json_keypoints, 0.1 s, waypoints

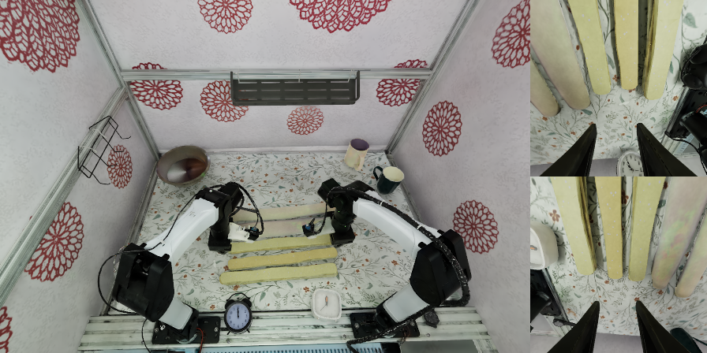R 242 -176 116, -3 -2 -100, 100 8 -3, 48. L 229 198 114, -4 3 -100, -100 3 4, 49. Camera -119 70 892, 63 -2 -77, -3 -100 0
{"right": {"points": [245.7, -172.6, 236.1, 207.9, -178.2, 117.4, 276.1, -172.9, 115.1]}, "left": {"points": [234.0, 194.5, 234.3, 194.3, 199.0, 116.0, 263.1, 196.8, 112.9]}}

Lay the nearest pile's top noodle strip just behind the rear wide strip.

{"right": {"points": [176.5, -161.0, 211.1, 144.9, -162.2, 90.4, 212.8, -156.4, 91.9]}, "left": {"points": [158.4, 187.0, 209.1, 121.7, 188.4, 89.9, 189.8, 188.1, 88.4]}}
